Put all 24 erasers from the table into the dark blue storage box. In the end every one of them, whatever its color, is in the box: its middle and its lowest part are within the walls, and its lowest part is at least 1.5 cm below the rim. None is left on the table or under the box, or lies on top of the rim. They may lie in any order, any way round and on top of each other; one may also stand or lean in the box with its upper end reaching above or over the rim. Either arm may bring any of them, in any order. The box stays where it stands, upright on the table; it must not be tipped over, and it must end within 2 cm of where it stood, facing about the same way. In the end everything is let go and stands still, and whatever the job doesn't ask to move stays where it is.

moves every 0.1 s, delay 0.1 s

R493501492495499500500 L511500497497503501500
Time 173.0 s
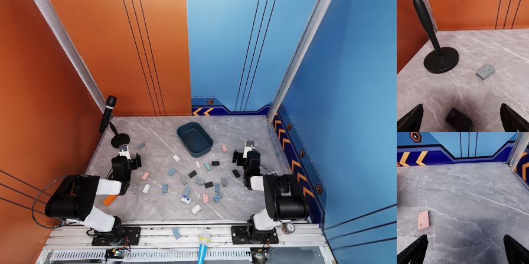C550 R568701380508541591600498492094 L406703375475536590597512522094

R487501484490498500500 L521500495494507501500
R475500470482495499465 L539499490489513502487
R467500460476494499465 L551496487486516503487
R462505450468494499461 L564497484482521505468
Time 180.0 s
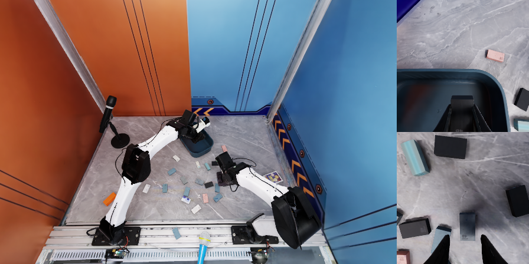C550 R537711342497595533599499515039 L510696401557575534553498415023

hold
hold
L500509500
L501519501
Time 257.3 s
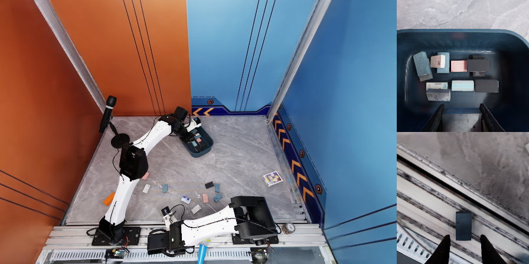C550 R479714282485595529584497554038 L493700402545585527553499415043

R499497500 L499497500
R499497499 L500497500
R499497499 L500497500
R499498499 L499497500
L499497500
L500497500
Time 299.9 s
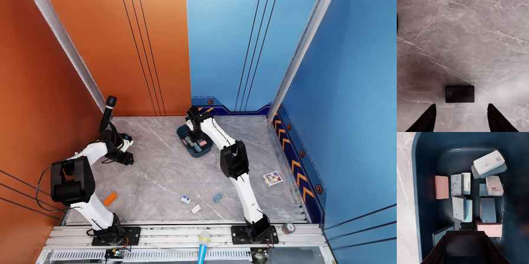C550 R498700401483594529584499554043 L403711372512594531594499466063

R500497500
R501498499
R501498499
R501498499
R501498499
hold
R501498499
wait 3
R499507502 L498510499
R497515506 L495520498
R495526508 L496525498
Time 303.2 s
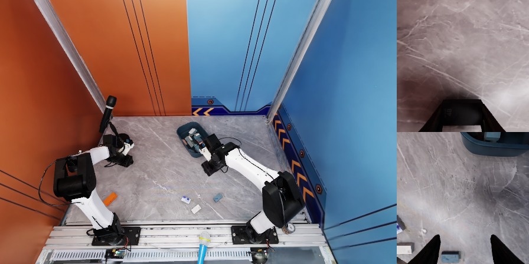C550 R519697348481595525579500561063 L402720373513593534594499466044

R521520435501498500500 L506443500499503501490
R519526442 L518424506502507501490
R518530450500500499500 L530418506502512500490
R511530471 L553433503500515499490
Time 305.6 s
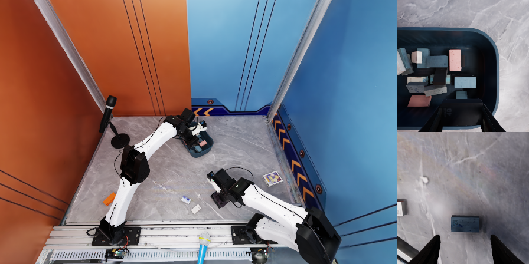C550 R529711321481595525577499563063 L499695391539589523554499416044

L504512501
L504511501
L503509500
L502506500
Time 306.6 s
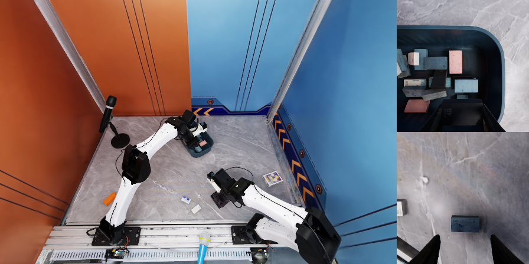C550 R529712321481595525577499564063 L500698392538589523553499415044

R499521501 L508528505
R497518503 L509536505
R494510506 L507532504
R494506507502501502500 L506522505
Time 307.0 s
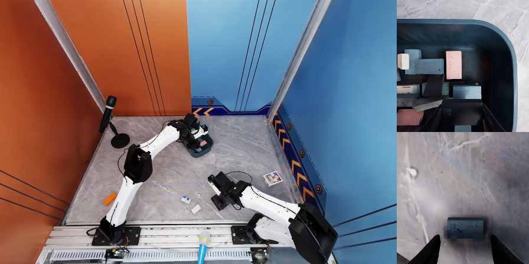C550 R529718320482596524578499563063 L501707392538590522553498415044

R495505506 L504509505502498499514
R497505505 L503501505502498499514
R498505503 L500489502501498499511
R499504502 L498478500
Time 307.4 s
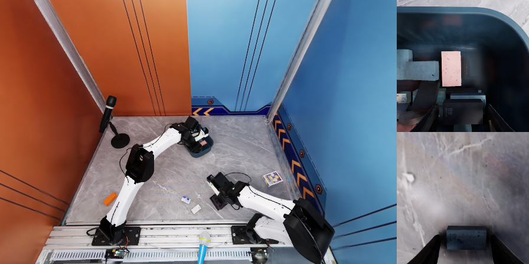C550 R528721321481595524578499563063 L502711393538590522553499415057

R499504502 L494458498500496500500
R500506501 L491438496500494500500
R501507500 L487427483500490500500
R502509498 L481425467499487502500
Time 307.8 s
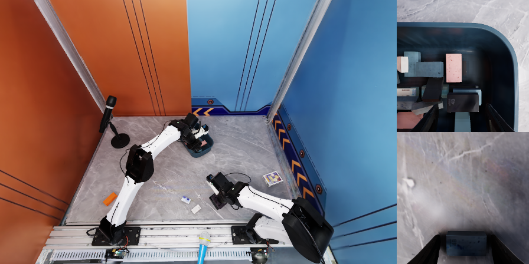C550 R527721322480594527578499562063 L502701393538589524555499416057

R504509496 L476444442497484503500
R505508495 L478457428498483502500
R506507493497500498469 L481478421499482501506
R506506493497500498469 L488489430502481499506
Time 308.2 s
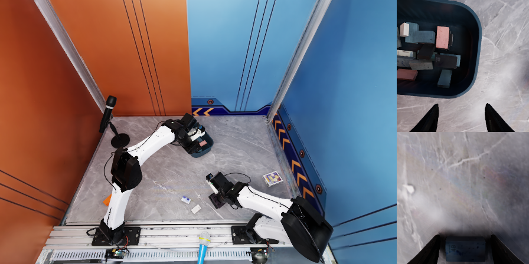C550 R526721324479593529578498562048 L495691370529593520564497423059

R506504492496500498483 L490499438504479498500
R506503492496500498489 L490503441504478498500
R506494492496500498489 L490503442505477498500
R506484493496500498489 L491501443505477497500
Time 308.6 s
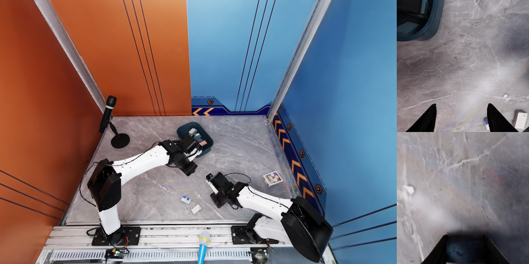C550 R527721323479593529578498562043 L491698344522595522574499433062

R504464497497500498490 L491504443505476497500
R499444504499501500490 L489508443504476497500
R492430521502501502490 L489514452504477497500
R492429530503502502490 L490518460503478498500
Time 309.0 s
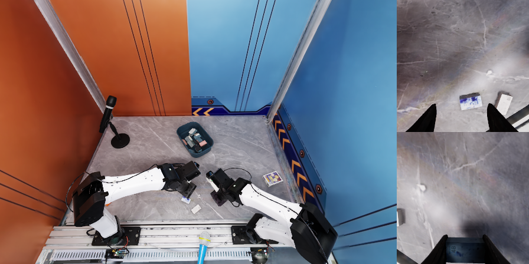C550 R526710324480594528578498562043 L489704324517595525581500442062

R490444545502502501490 L494516481504481497500
R487459555501501500490 L497514496504484496500
R482478565501500501490 L499505507505488496500
R478486571503499503490 L500500508504492497500
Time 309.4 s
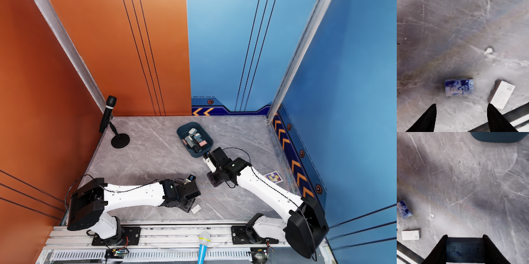C550 R521693340479592533581498558043 L488711315514595527588500452062

R475489576506499504490 L500497507504494498500
R472488581508499506490 L498498506503495500500
R470487585510499507490 L496498505503496501500
R470487587510499507490 L495498505503497502500
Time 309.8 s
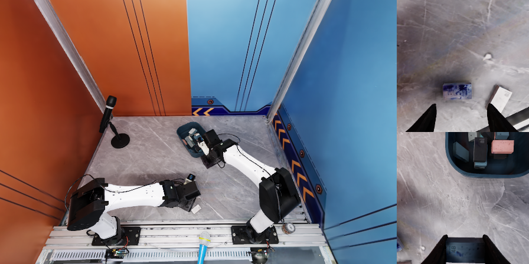C550 R513693366478591535582498557043 L489711316516594529590498456062

R471489587510500507490 L495498503502497502500
R471491586509500506490 L496499502
R472496584509500506490 L496499501
R474500584508500506490 L498499500
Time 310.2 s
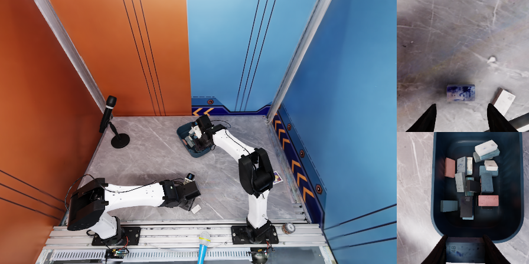C550 R504693390475587541583498556043 L488711317514594531591500458062

R478505575507500505490
R481509568505501504490
R487510549503500503490
R491509536502500502490 L502498500
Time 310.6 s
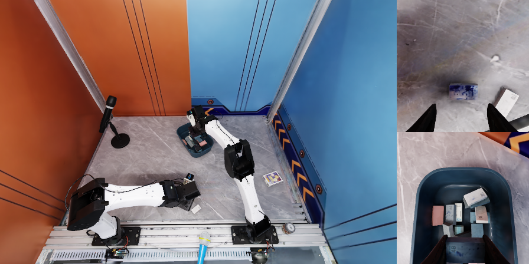C550 R496696414471583549584498554043 L487711317513594531591501459062

R498506517 L502498500
R501500509 L502498501
R504498504 L502498501
R504496505 L502498500
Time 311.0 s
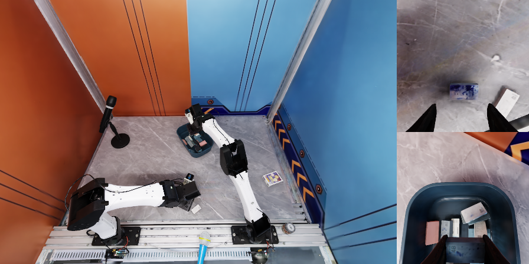C550 R493699419471582549584498554043 L487711316513594531591501459062

R503496506 L503499500
R503495506 L502499500
R503497506
R502500503
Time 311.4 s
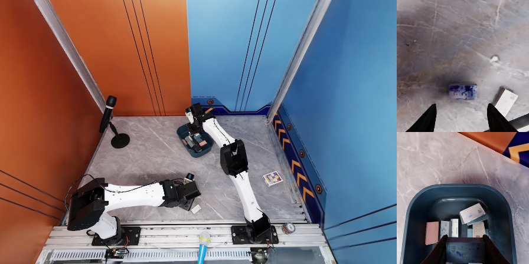C550 R494698420470582549584498554043 L488711317513594531591501459062

R500504500
R499505499
R498503499
hold
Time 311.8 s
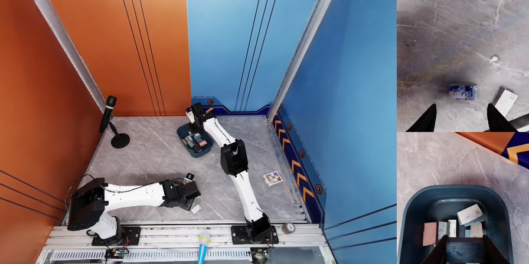C550 R495699421470582549584498554043 L488711317513594531591501459062

hold
hold
L502510500
L503520499
L502525500
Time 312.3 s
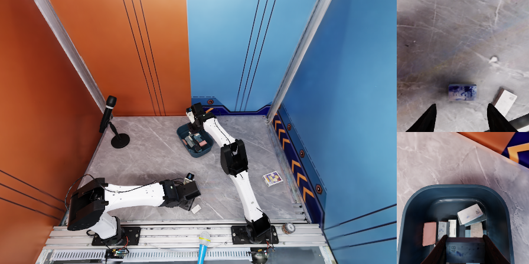C550 R495699421470582549584498554043 L489712317514594531591500459062

L498527500
L497521500
L498516500
L498514499
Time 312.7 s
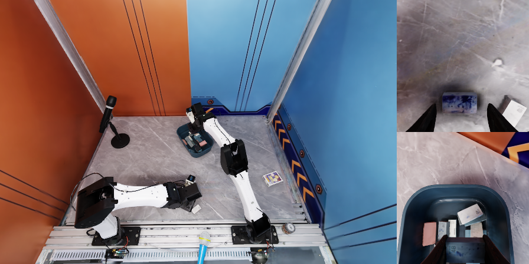C550 R495699421470582549584498554043 L489717317514594531591500459062

L496514499
R498507504 L495514498
R496516507 L494514498
R495526509 L494514498
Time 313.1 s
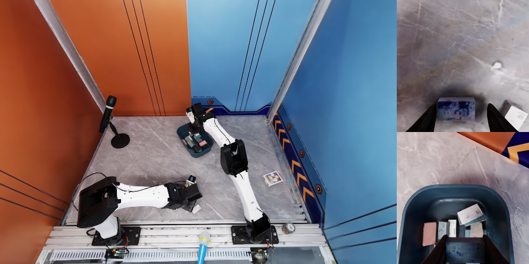C550 R494699421470582549584498554043 L490719318515594532591499459062

R495534511 L493514498
R496529509 L493514497
R496522507 L493514497
R498513504501500501515 L492513497
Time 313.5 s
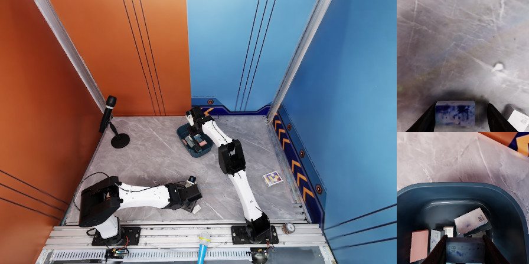C550 R493708423470582548584498554043 L491720318516593532591499459062

R498509503501500501515 L491513497
R501497498500500500512 L491511496498500503469
R504487493 L490509496498500503469
R512470481 L491507495498500503483
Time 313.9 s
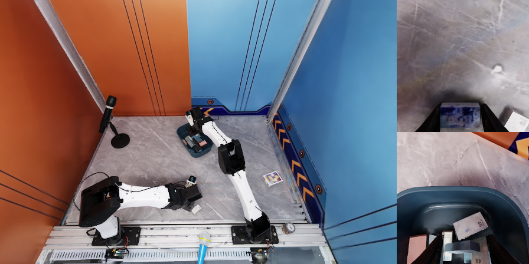C550 R493708424470581550584498554057 L491720318516593533591499459043

R520453469498500499500 L491505495498500503489
R532440453498499499500 L491495496498500503489
R539429447500498500500 L491486496498500503489
R548441440500498500500 L493465499499501502490
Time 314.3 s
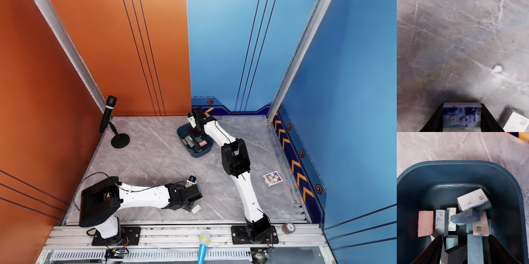C550 R499702414472585544584499555057 L490720318515593533591500459043

R553459438500498499500 L496446502500503500490
R553481434498498498500 L498427511502507497490
R551491434498497498500 L495420519502510497490
R546493434498496498506 L489428534503512499490
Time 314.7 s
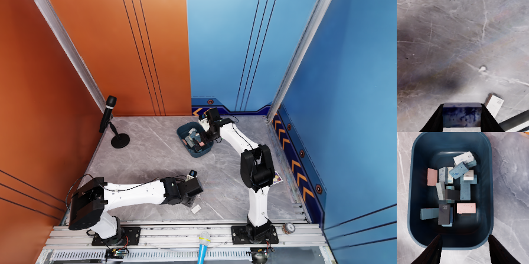C550 R516691393474587541584499555057 L492703320519592534590498456043

R543490433500496499506 L486439545503514501490
R531491428500496499500 L485461557502516502490
R522496421499496499500 L488476564502518501490
R504503418498496498500 L492495569502520501490
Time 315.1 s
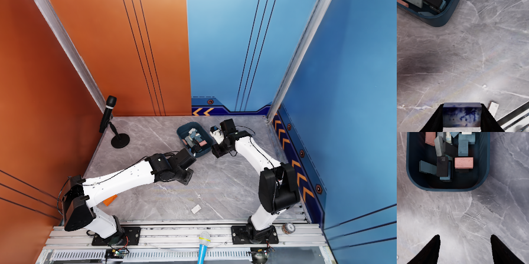C550 R531690372475589539583499556063 L490682339526589538586496450043

R491510416496496497500 L497508571502522500490
R476515418495497497500 L501509573503522498490
R470518423494500496500 L506504577505522494490
R467520428494503496500 L508499579507522492490
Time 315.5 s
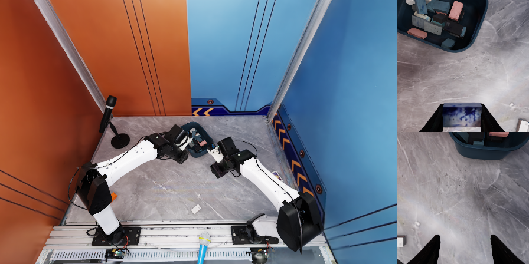C550 R525692346474590534577498564063 L484685364528590535580499439043

R466521431494506496500 L508499580508522492490
R468523434495508495500 L507504579508522492490
R469524437496510495500 L506510577507521493490
R474529448497511496500 L505521564505520494490
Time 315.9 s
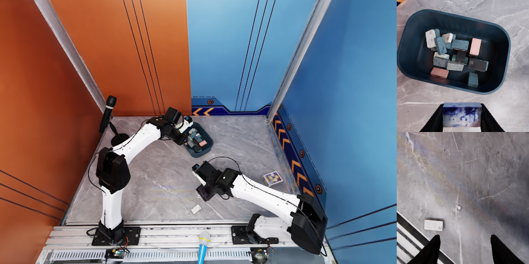C550 R507698318474593526571500570063 L484686396540584537568500427043

R479535457497512495500 L504530552503519495490
R490535477499512497500 L504533528501516496490
R495531492501511499500 L505531513500514496490
R501520502502509501500 L506518501500510496490
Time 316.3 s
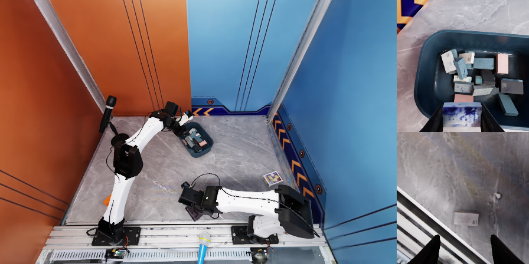C550 R500709306481596522574499567063 L483697410545583533559500419043

R502509504503506501500 L507507500501507495490
R503503504503504501500 L506504500501505496490
R505502504503503500500 L504505500500504496490
R507503503503502499500 L503504500500503497490
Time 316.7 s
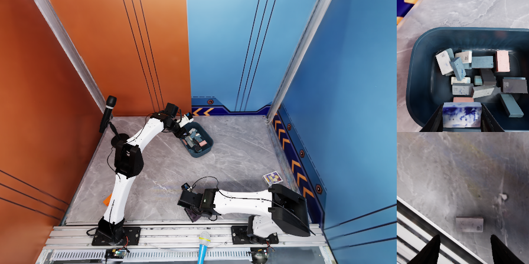C550 R499711307479595524577501564063 L484697410548582532555500417043

R508503502502502498500 L503504500500503497490
R508502502502502498500 L502504500500502497490
R505500501 L501502500
R504499500
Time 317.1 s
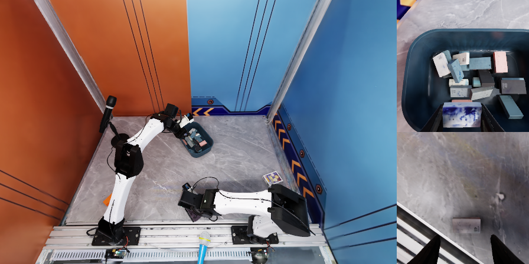C550 R501712307481595526578498562063 L485699409550581530553499415043

R502499499 L500497501
R501498499 L500497501
L500498500
hold
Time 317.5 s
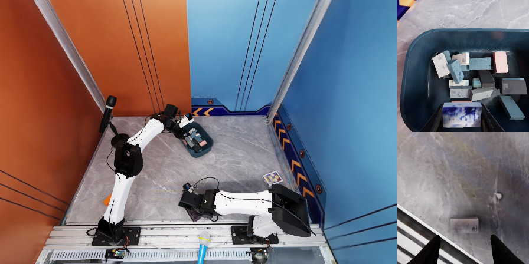C550 R501711307481595526578498562063 L485699410551580531553498415043

hold
hold
hold
hold
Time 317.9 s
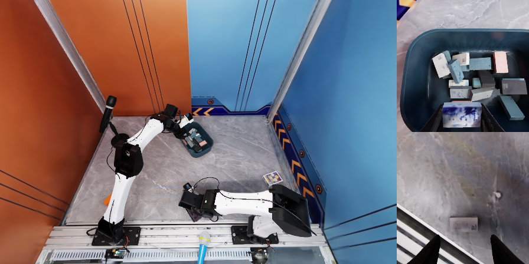C550 R501712307482595526578498562063 L485699410551580531553498415043

R498509500500499500500 L503507502
R497518499500498500500 L506515504
R496523500 L509525505
R495524501 L510536505
R493518503 L509540503497500502490
R493514503 L507537502497499502490
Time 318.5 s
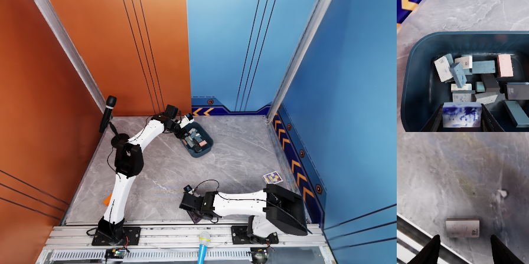C550 R502718307483595526578497562063 L486703412552579532553500415043

R494511503 L505526501498499501515
R496511502 L505515501500499501515
R497511502 L506499502500499501512
R498511502 L507488501
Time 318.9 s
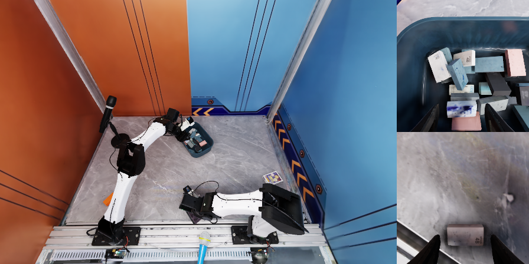C550 R501719307481595526578498563063 L486708412552580531553499415056

R498512501 L505468499498496501500
R499512501 L502455496497493502500
R499512501 L484455481494486503509
R499511501 L468461467492480505509
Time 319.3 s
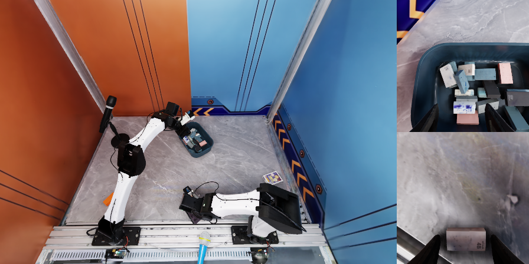C550 R500721307481594527578498563063 L487692414552577536556501417061

R499510501 L449477452490476506520
R501510500 L442471452495474504515
R502509500499499498469 L437473457500473502521
R502507499498499498469 L434480465503472502514
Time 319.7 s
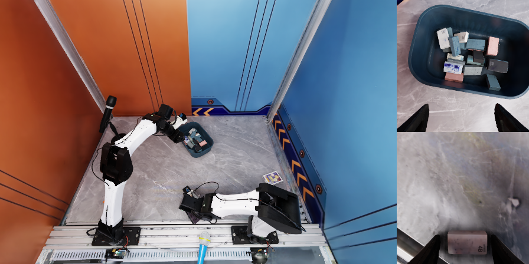C550 R500721308480594528578498563056 L474690396541585533569494428083

R502505499498499498483 L434491467503472502508
R502503499498499498490 L436497466502472503500
R501494499498499498490 L437500464501473503500
R501484499498499498490 L436500464501473503500
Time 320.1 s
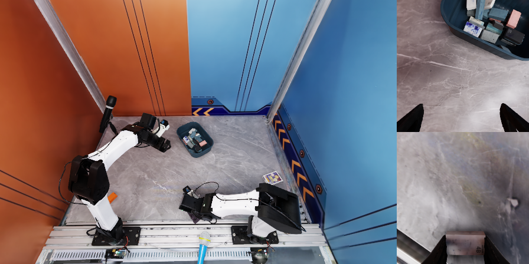C550 R500721308480594528578498563042 L451689380528587540587495451093

R500463505 L435503463501473503500
R496444512 L436508462501473504500
R495436532499500502490 L443514466500475504500
R500440547499501500490 L449517470500477504500
